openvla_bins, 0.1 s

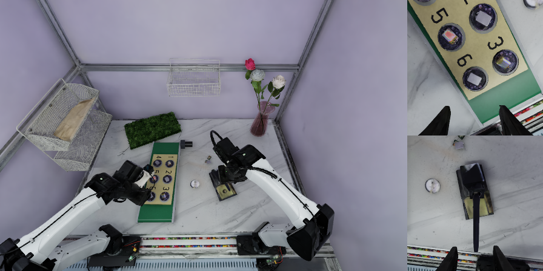R 106 175 755, -4 42 91, 99 -10 9, 40. L -260 250 782, 16 39 91, 86 40 -32, 57. Camera 897, 0 -63 -77

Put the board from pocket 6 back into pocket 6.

128 128 128 128 128 128 112 127 129 126 128 128 128 155
